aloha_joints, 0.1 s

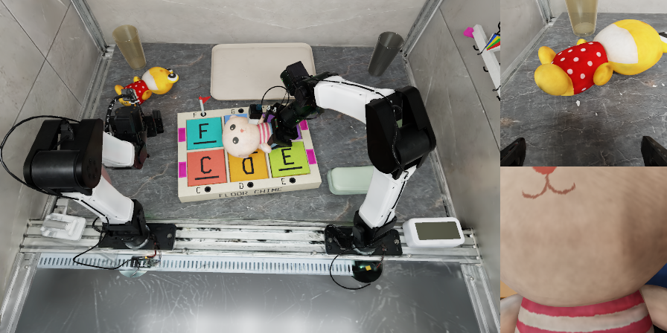R joints 29 105 71 -42 -32 -64, 290 -45 85, -8 56 -82, 99 12 -2, 76. L joints 2 88 18 43 -14 0, 364 357 68, 84 26 -47, 25 -96 -9, 92. Camera -197 -1 840, 45 1 -89, 2 -100 1
[0.034, 1.544, 0.311, 0.751, -0.236, -0.006, 1.00, 0.503, 1.826, 1.234, -0.739, -0.561, -1.124, 0.82]

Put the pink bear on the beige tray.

[0.034, 1.544, 0.311, 0.751, -0.236, -0.006, 1.00, 0.438, 1.806, 1.353, -0.781, -0.522, -0.973, 0.76]
